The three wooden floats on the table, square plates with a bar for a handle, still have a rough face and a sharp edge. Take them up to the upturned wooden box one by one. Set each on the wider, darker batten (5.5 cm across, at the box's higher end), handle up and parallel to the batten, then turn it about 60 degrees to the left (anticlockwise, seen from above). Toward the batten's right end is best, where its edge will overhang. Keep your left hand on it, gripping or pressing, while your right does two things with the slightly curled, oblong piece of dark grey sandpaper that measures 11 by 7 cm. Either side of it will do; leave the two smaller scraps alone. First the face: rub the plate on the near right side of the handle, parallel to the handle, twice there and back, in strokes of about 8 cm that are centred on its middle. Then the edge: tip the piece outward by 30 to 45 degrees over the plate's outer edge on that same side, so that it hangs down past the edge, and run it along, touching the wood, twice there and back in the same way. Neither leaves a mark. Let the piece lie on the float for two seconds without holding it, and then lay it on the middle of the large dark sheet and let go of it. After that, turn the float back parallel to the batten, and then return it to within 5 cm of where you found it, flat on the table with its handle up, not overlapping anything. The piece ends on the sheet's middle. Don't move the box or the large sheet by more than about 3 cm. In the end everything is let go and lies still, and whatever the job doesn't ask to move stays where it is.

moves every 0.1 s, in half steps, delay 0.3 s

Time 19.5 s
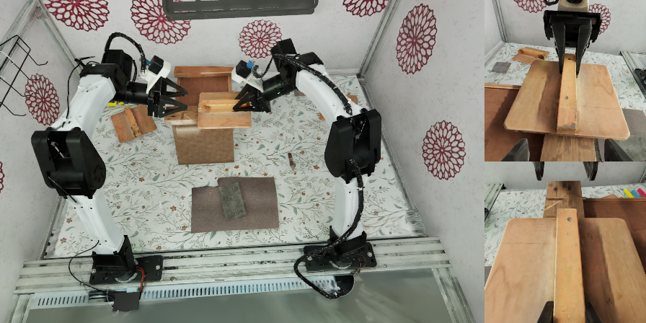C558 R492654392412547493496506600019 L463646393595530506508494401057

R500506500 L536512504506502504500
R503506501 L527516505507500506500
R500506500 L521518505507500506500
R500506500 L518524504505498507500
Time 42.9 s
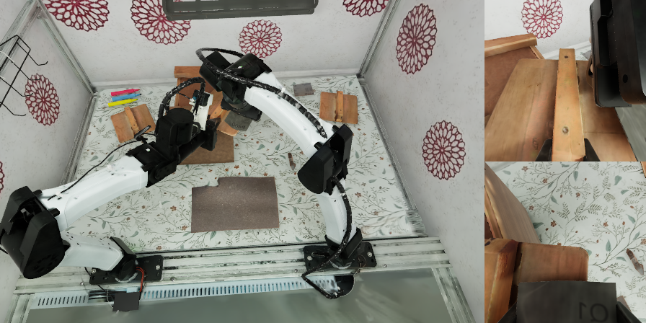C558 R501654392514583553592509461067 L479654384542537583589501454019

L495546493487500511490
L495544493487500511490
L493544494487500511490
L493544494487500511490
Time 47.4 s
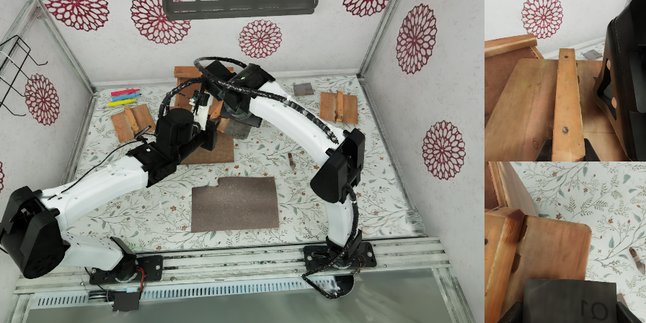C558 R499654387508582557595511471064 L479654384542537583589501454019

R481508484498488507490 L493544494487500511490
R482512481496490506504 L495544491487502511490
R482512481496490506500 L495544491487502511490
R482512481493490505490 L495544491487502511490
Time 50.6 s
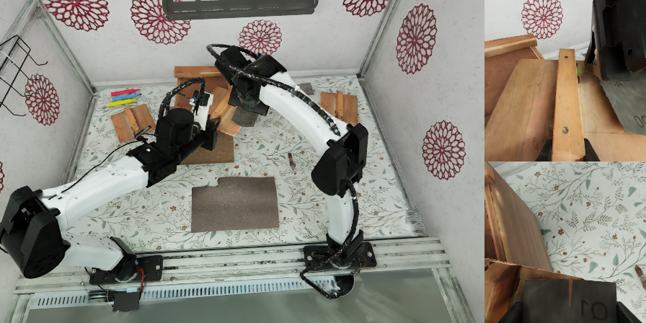C558 R505655399505582557594515470064 L479654384542536583589501454019

R520516531499508492490 L493544492487500511490
R505522509495508493504 L493544492487500511490
R496512478493504494500 L493544492487500511490
R491504452494500496500 L493544492487500511490
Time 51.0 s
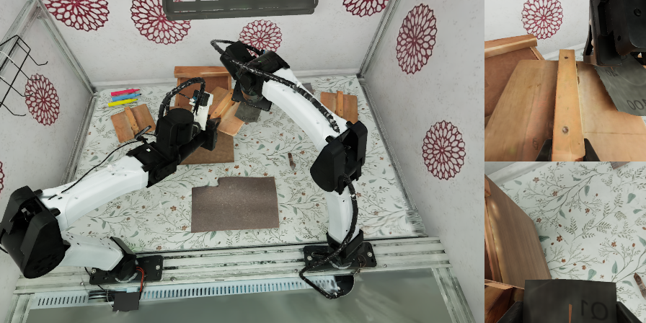C558 R506655403505582557594515470064 L479654384542536583589501455019

R491502452494500496490 L493544492487500511490
R492502443495500498490 L493544492487500511490
R495502446495502498504 L493544492487500511490
R497502446495504498500 L493544492487500511490
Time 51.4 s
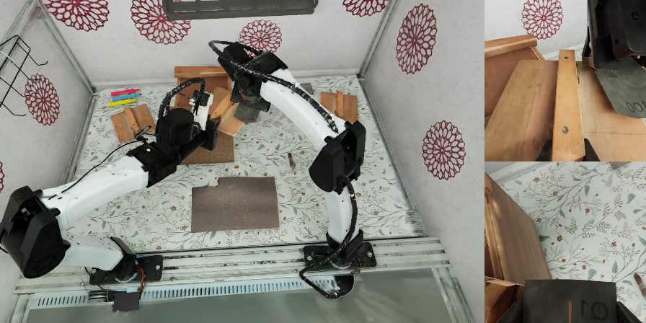C558 R504655399505582557595514472064 L479654384542536583589501455019

R494500443495504498500 L493544492487500511490
R494500443496502495490 L493544492487500511490
R496500444496500495490 L493544492487500511490
R500500455496502495504 L493544492487500511490
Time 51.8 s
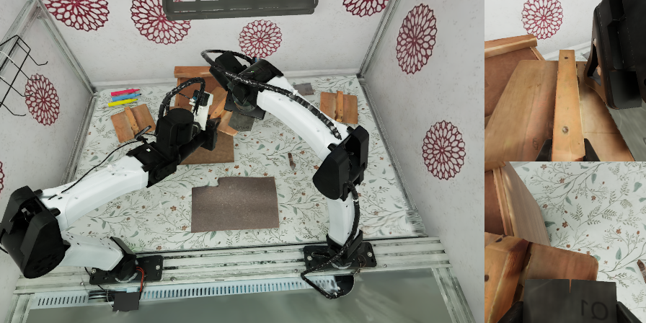C558 R500655392502582557596515475064 L479654384542536583589501455019

R506500466497506497500 L493544492487500511490
R528494496501512497500 L493544492487500511490
R547488519507516495490 L493544492487500511490
R551494534506518493490 L493544492487500511490
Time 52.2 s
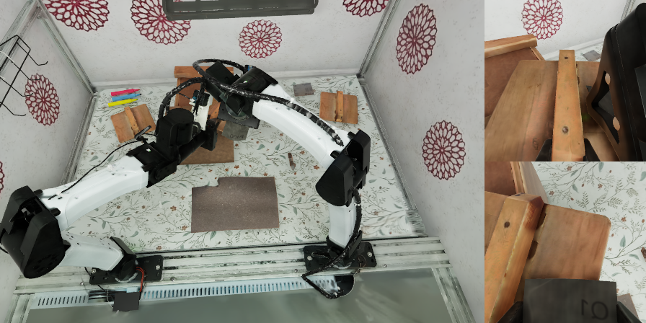C558 R496654385501582557596515478064 L479654384542536583589501455019

R551498547505518490504 L491544493487500511490
R554502559507520489500 L493544492487500511490
R550506565506520487500 L493546492487500511490
R544506562506518487490 L493544492487500511490
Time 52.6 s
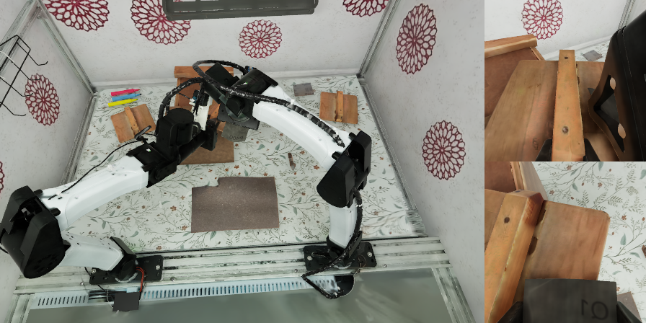C558 R497654386501582557596515475064 L479654384542536583589501455019

R544506561506516487504 L493544492487500511490
R545506558504514488500 L493544492487500511490
R544506556505512490500 L493544492487500511490
R542508557504510492490 L493546492485500512490
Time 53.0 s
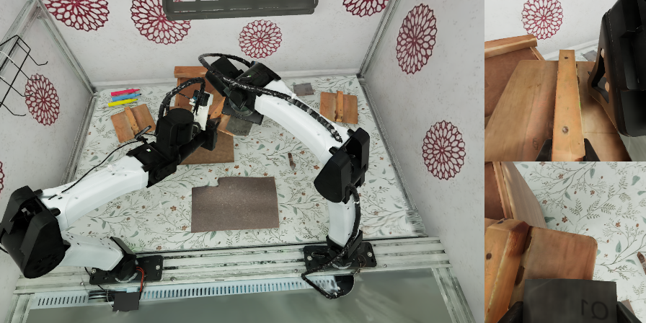C558 R500655391504582557595515471064 L479654384542536583589501455019

R538508556504510494504 L493544492487500511490
R537508559504508494500 L493544492487500511490
R535508560504508494500 L493544492487500511490
R537508561504508492490 L493544492485500512490
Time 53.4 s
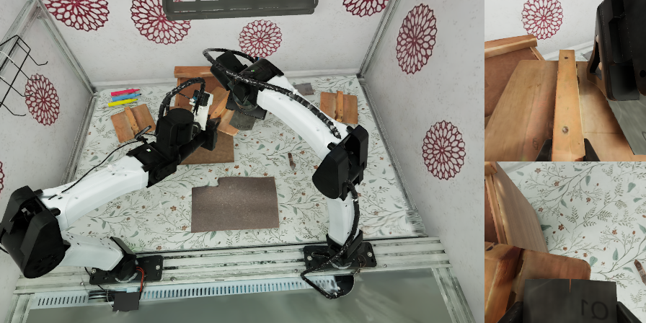C558 R503655396506582557594515470064 L479654384542536583589501455019

R537508561504508492490 L493544492485500512490
R538508556504508492504 L493544492485500512490
R536508553504508494500 L493544492485500512490
R519514529498508494500 L493544492485500512490
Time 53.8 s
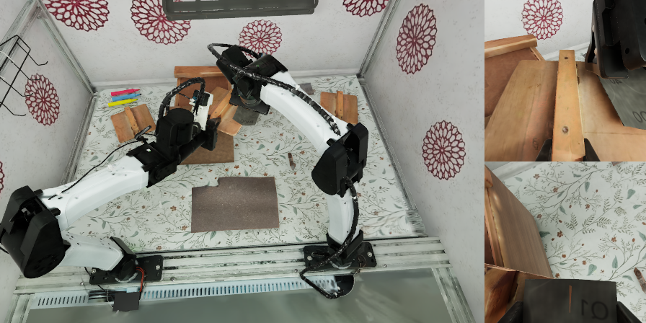C558 R505655400505582557594515470064 L479654384542536583589501455019

R505522507493508494500 L493546492485500512490
R494512477494504496500 L493546492485502512490
R490502450495500498500 L493544492485502512490
R492502450495500498500 L495544491485502512490
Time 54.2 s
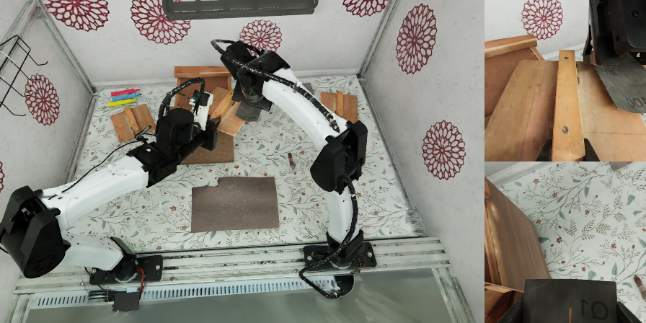C558 R506655403505582557594514470064 L479654384542536583589501455019

R489500442493500498500 L495546491485502512490
R493502447493502498500 L495544491485502512490
R498502448495504498500 L495544491485502512490
R496500442495502498500 L495544491485502512490
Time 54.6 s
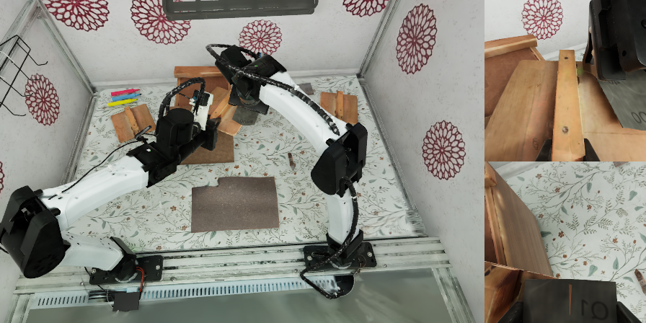C558 R503655397504582557595514473064 L479654384542536583589501455019

R493500441496502495500 L495544491485502512490
R494500443496500495500 L495544491485502512490
R500500455496504495500 L495544491487502511490
R509500467497506497500 L495544491485502512490
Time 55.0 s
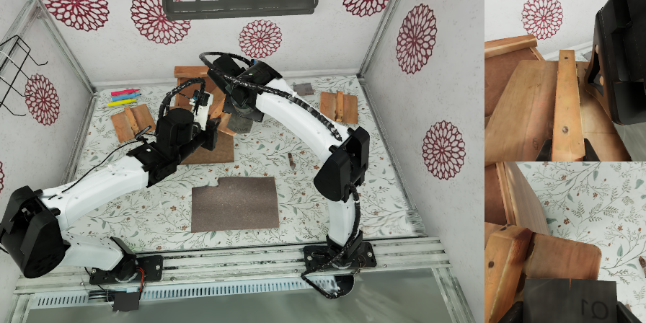C558 R498655390502582557596515476064 L479654384542536583589501455019

R519490487504512505500 L495544491485502512490
R523480500512516515500 L495544491485502512490
R527472509518518521500 L495544491487502511490
R526462518524518525500 L495544491485502512490
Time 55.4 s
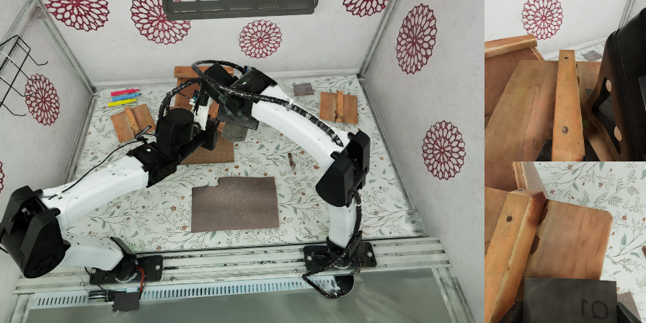C558 R496654384500582557596516477064 L479654384542536583589501455019

R523460521527518533500 L495546491485502512490
R520460520530520540500 L495544491485502512490
R520462518531522548500 L495544491487502511490
R518460521532524552500 L495544491485502512490
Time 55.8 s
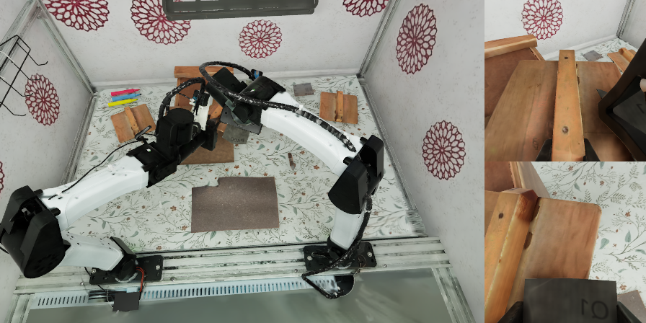C558 R498654382494579561593526475064 L479654384542536583589501454019

R511470524529522551500 L494544489485502512490
R505476524527520545500 L495544491485502512490
R501478525523516539500 L495544491485502512490
R500482523518514532500 L495544491485502512490
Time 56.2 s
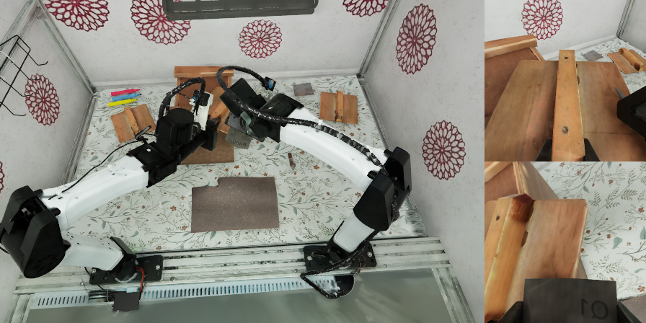C558 R500654380483571569585546473064 L479654384542536583589501454019

R498488522516512526500 L495544491485502512490
R497494520513512525500 L495544491485502512490
R497498520513512523500 L495544491485502512490
R497502520510510522500 L495544491485502512490
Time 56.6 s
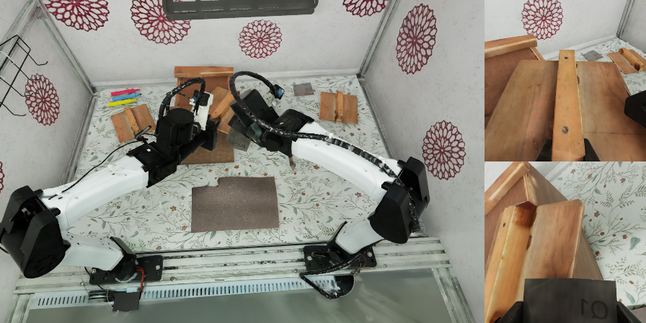C558 R500654380476563574577559474064 L479654384542536583589501454019

R499504520508510516500 L497544491487502511490
R499502520507508512500 L495544491487502511490
R496502518503508508500 L495544491485502512490
R498502518502506506500 L494544489485502512490
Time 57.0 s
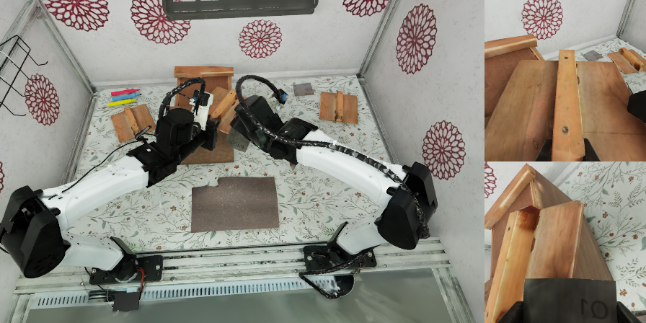C558 R500654380473557577571566476064 L479654384542536583589501454019

R498502518502506506500 L494544489485502512490
R498502518502506506500 L494544489485502512490
R498502518502506506500 L494544489485502512490
R498502518502506506500 L494544489485502512490
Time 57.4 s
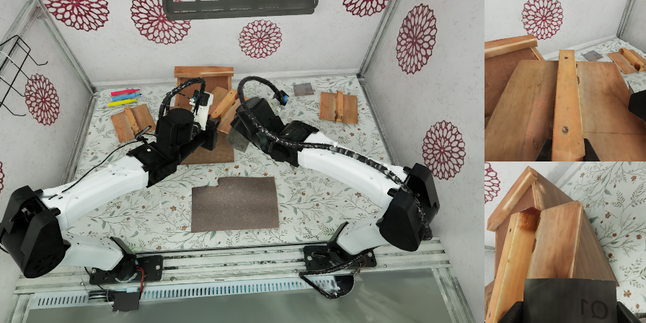C558 R500654380472557578570567476064 L479654384542536583589501455019

R498502518502506506500 L494544489485502512490
R507496530505510509500 L501548487485506510490
R515488541509514514500 L508548482483508511490
R522488554512514510500 L513552478483512511490
R527488567513512506500 L518554474480516509490
R531492574511512502500 L523556470480518509490
R532494576512512498500 L528558466477522508490
R531494574512512498500 L528558466477522508490
R529494572510510498500 L528558466477522508490
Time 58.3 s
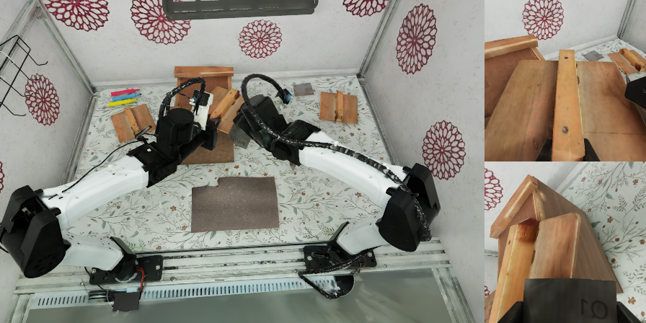C558 R503655385473554579567570475064 L479654384542536584589501455019

R528492571510510498500 L528558466477522508490
R528488569508508499500 L528558466477522508490
R524484564508506499500 L527558464477522508490
R521478563509504501500 L527558464477522508490
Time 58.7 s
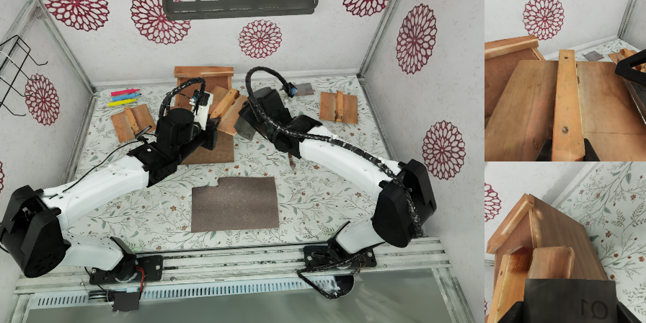C558 R507655392475553581567570475064 L479654384541536584589501455019

R518474560510504503500 L527558464477522508490
R518472560511504502500 L529558464477522508490
R518472560512504504500 L529558464477522508490
R518470560512504504500 L527558464478524510490
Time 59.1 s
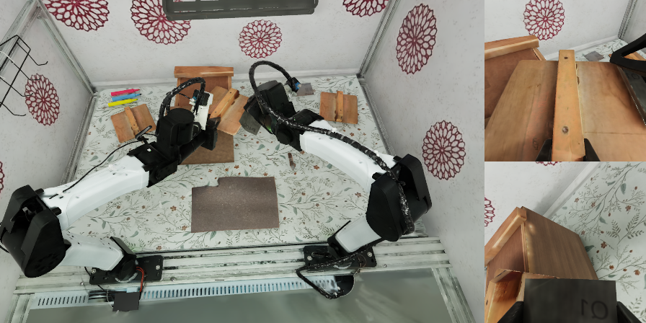C558 R510657397477555580568568473064 L479654384541536584590501455019

R518468560514504503500 L529558464478524510490
R514464556514504503500 L529558464478524510490
R501464532513502506500 L529558464478524510490
R488464509511500507500 L529558464478524510490
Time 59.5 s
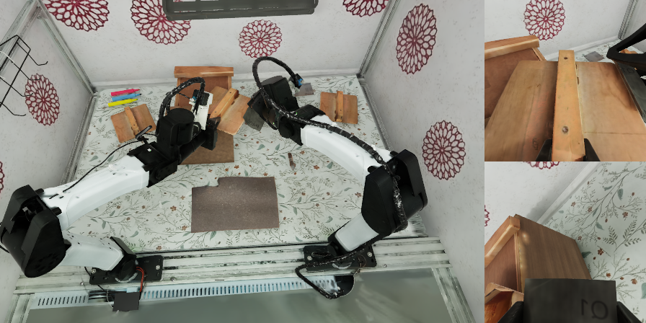C558 R513659402477556580568568472064 L479654384541536584590501456019

R477464479510500509500 L529558464478524510490
R466464453506498511500 L529558464478524510490
R461464440506498511500 L529558464478524510490
R461466442504498511500 L529558464478524510490
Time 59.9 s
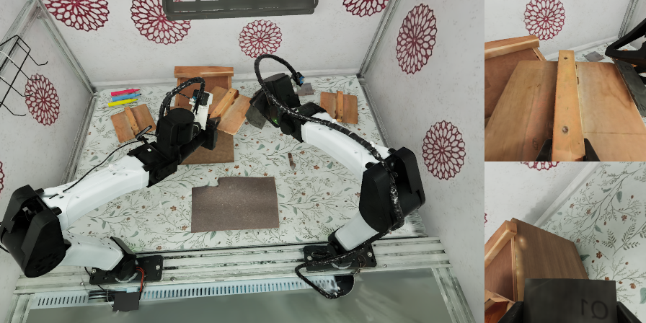C558 R514659403478556580569567472064 L479654384541536584590501456019

R467470452504500511500 L529558464478524510490
R473474457503504509500 L529558464478524510490
R473476457505504509500 L529558464478524510490
R473476455505504509500 L529558464478524510490
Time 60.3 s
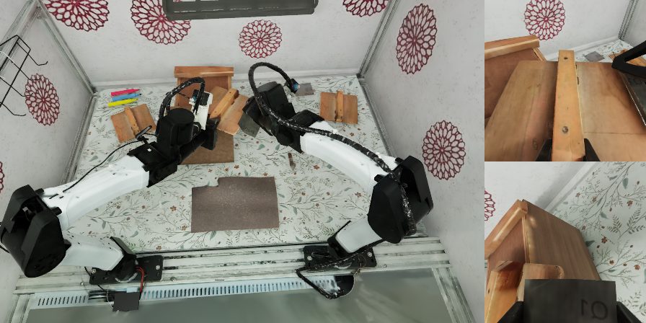C558 R507656392474555579568569475064 L479654384541536584590501456019

R479478465503504509500 L529558464478524510490
R483480477503504509500 L529558464478524510490
R502480506507508506500 L529558464478524510490
R515476529508510505500 L529558464478524510490
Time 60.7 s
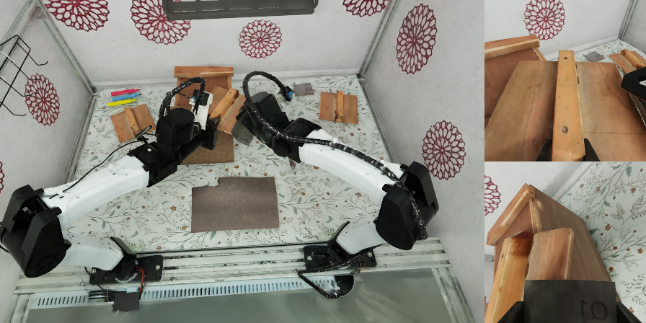C558 R503655384473554580568569476064 L479654384541536584590501456019

R521480546510510503500 L529558464478524510490
R523482557510508503500 L529558464478524510490
R525486568511510500500 L529558464478524510490
R524488570511510500500 L529558464478524510490
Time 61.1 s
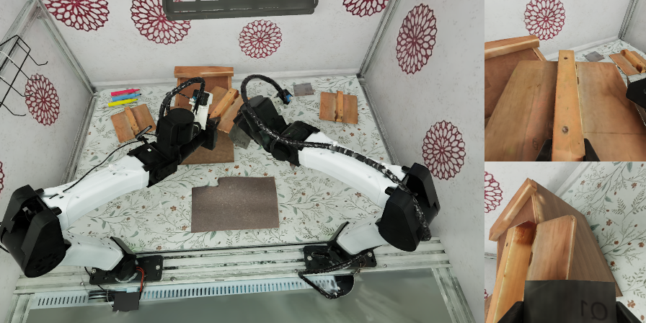C558 R503655384473554580567570475064 L479654384541536584590501456019

R520480565511508500500 L529558464478524510490
R517476564511506502500 L529558464478524510490
R515468563512506504500 L529558464478524510490
R513462564515506505500 L531558463478524510490
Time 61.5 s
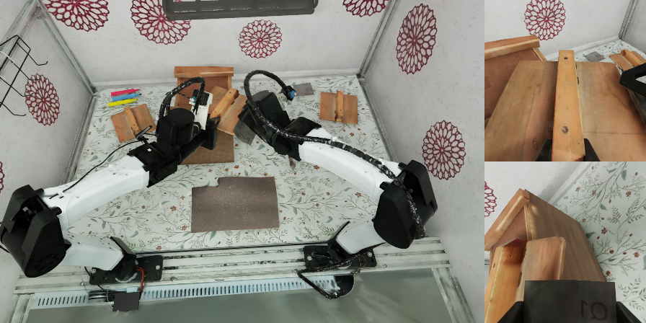C558 R507657390476555580568568473064 L479654384541536584590501456019

R513460565515506507500 L531558463478524510490
R515460565515504507500 L530558461478526510490
R518462566515504507500 L530558461478526510490
R517460564515504505500 L530558461478526510490
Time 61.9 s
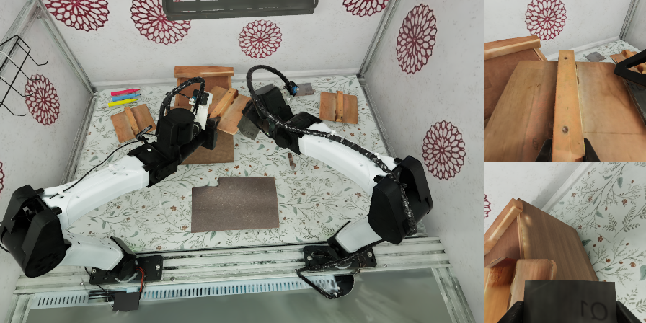C558 R509658394477556580569567472064 L479654385540535584590501456019

R517458564517506505500 L530558461478526510490
R517456564517506505500 L530558461478526510490
R516456560517506505500 L530558461478526510490
R516456560517506506500 L530558461478526510490
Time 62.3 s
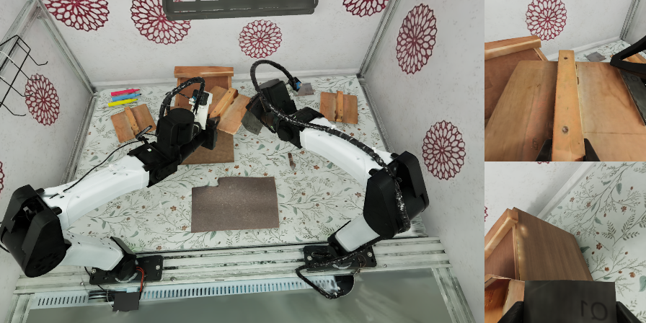C558 R512659399477557579569567472064 L479654385540535584590501457019

R504458535515502507500 L532558460478526510490
R491460510514500508500 L532558460478526510490
R478458480510500509500 L530558461478526510490
R469460456508498510500 L530558461478526510490
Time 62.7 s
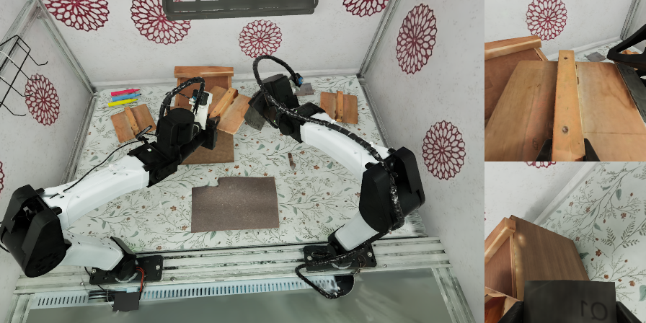C558 R513660403477557579569567472064 L479654385540535584590501457019

R464460443509498512500 L532558460478526510490
R466464442506500511500 L532558460478526510490
R470468454506502511500 L530558461478526510490
R474470458506504511500 L530558461478526510490
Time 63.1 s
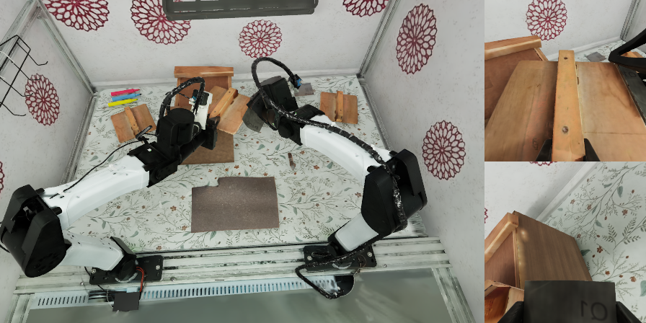C558 R510658397475556579569568474064 L479654385540535584590501457019

R474472458506504511500 L532558460478526510490
R473472457505504509500 L532558460478526510490
R477474466505506509500 L530558461478526510490
R483476477505506509500 L530558461478526510490
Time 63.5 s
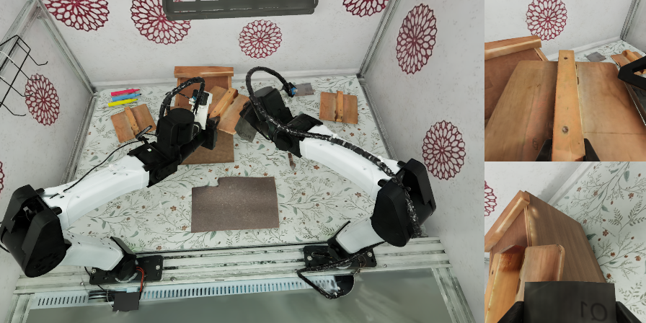C558 R505656388473555579568569475064 L479654385540535584590501457019

R501464508504510499500 L519552470481518511490
R511452530503512490500 L509548478483512511490
R516442543503512484500 L500546483483508513490
R521436552507514485500 L495544487485506512490
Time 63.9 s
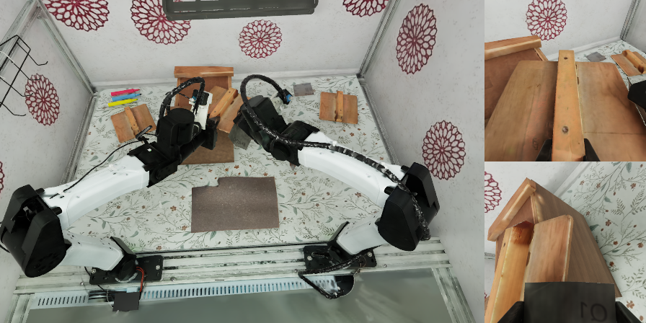C558 R502655383474555580568569475064 L479654385540535584590501457019

R527444550502512478500 L497544486485506512490
R534452547498514471500 L496544484485506512490
R535456543498512471500 L500544483485506512490
R531470533491508465500 L498544484485506512490
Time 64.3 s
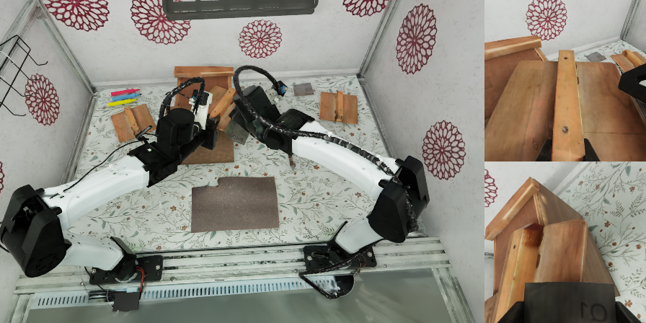C558 R501651386478560577573562473064 L479654385540535584590501457019

R533480526485506459500 L498544484485506512490
R528482524485506461500 L496544484485506512490
R532486518487506464500 L496544484485506512490
R536490512488506466500 L496544484485506512490
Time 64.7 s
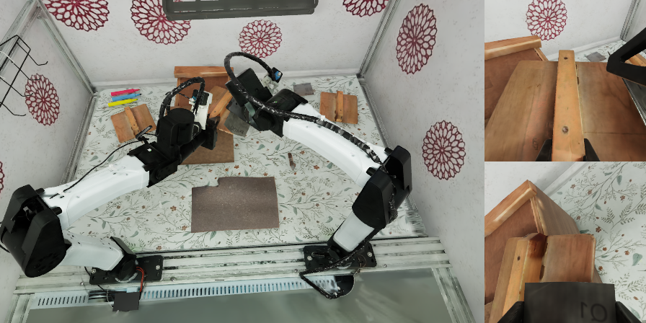C558 R500649390486568572582549470064 L479654385540535584590501457019

R535486515489504470500 L498544484485506512490
R530484517490504472500 L498544484485506512490
R527486516490504472500 L498544484485506512490
R527488516490504472500 L496544484485506512490
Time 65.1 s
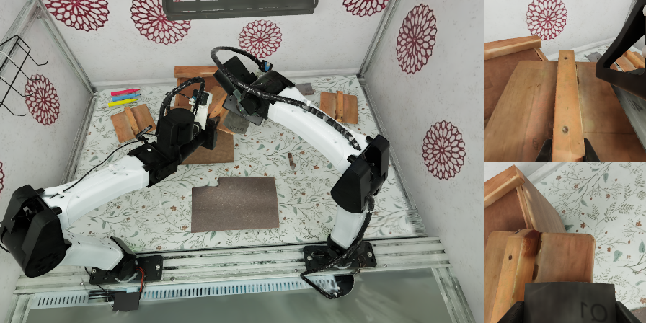C558 R499650390494577564589533468064 L479654385540535584590501457019

R528490513490504472500 L498544484485506512490
R530490512494506477500 L498544484485506512490
R532488512500506483500 L498544484485506512490
R534486511504508488500 L496544484485506512490
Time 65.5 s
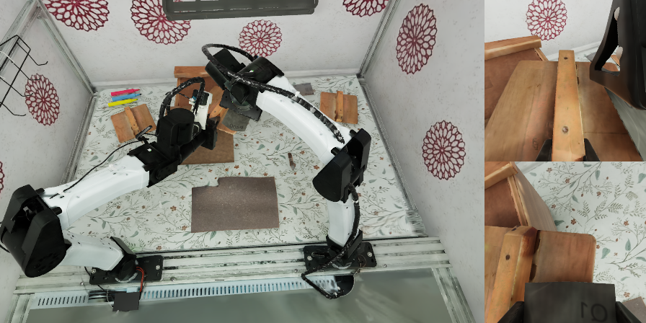C558 R498650391501582557592521468064 L479654385540535584590501457019

R532482516508508493500 L496544484485506512490
R527480520509508495500 L496544484485506512490
R525478521511508496500 L498544484485506512490
R521478518511508496500 L498544484485506512490
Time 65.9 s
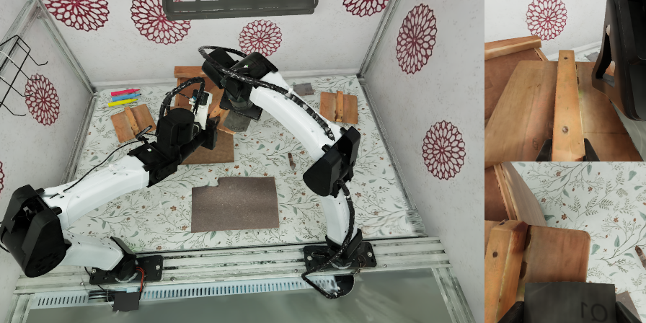C558 R499651390505585553594514468064 L479654385540535584590501457019

R519482516509506497500 L498544484485506512490
R513484512508504497500 L496546484485506512490
R507490508 L496544484485506512490
R501496504 L498544484485506512490
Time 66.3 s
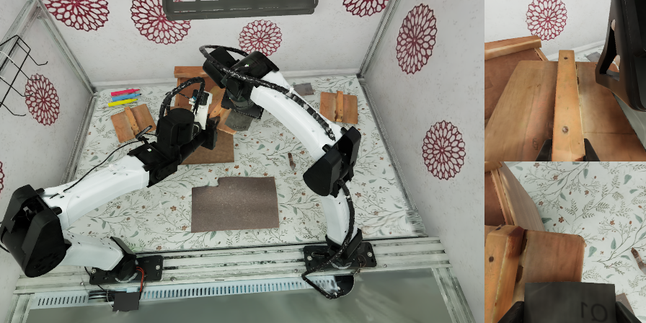C558 R501650391508583555593514466064 L479654385540535584590501457019

L498544484485506512490
L498544484485506512490
L496544484485506512490
L496544484485506512490
